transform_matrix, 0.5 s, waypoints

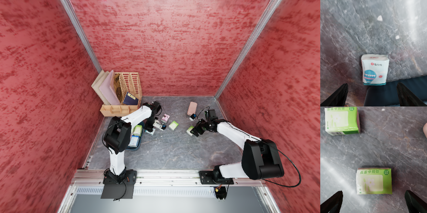R 318 -223 76, 33 35 -88, 71 -71 -1, 89. L 323 120 76, 0 1 -100, -94 35 0, 71. Camera -50 58 797, 63 -1 -77, 0 -100 1
right matrix: 0.624 0.706 0.334 0.318 0.616 -0.708 0.345 -0.223 0.481 -0.010 -0.877 0.076; gripper: 0.089
left matrix: -0.354 -0.935 0.002 0.323 -0.935 0.354 0.011 0.120 -0.011 0.002 -1.000 0.076; gripper: 0.071

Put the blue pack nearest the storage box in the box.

right matrix: 0.624 0.706 0.335 0.318 0.616 -0.708 0.345 -0.223 0.481 -0.009 -0.877 0.076; gripper: 0.090
left matrix: -0.373 -0.928 -0.009 0.318 -0.928 0.373 0.014 0.119 -0.009 0.013 -1.000 0.022
